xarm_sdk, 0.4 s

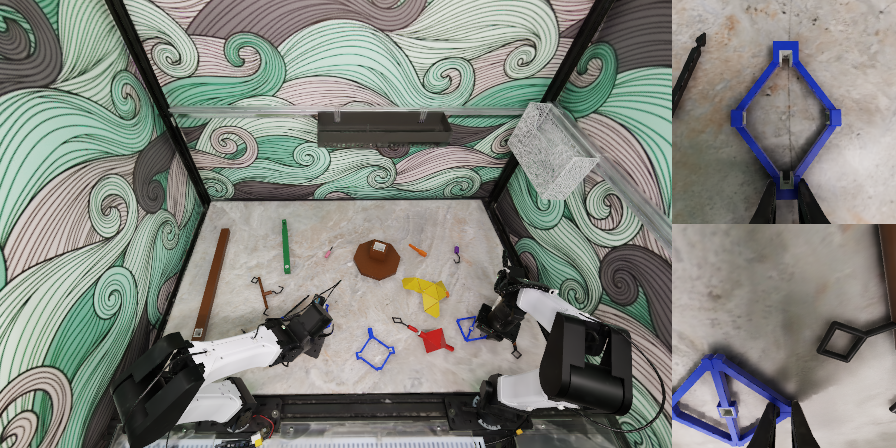R 190 -360 15, -1 1 -100, -58 -81 0, 11. L 191 137 17, 44 -16 -89, -38 -92 -2, 17. Camera -135 75 876, 65 -1 -76, -1 -100 1
right.set_servo_cartesian([190.0, -359.7, 15.5, 180.0, 0.9, -35.8])
right.set_gripper_position(105)
left.set_servo_cartesian([191.4, 136.7, 16.9, -178.5, -27.6, -23.2])
left.set_gripper_position(159)

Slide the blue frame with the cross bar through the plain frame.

right.set_servo_cartesian([188.7, -357.1, 37.7, 180.2, 1.2, -35.7])
right.set_gripper_position(0)
left.set_servo_cartesian([202.1, 93.0, 88.2, -191.3, -28.6, -17.9])
left.set_gripper_position(0)
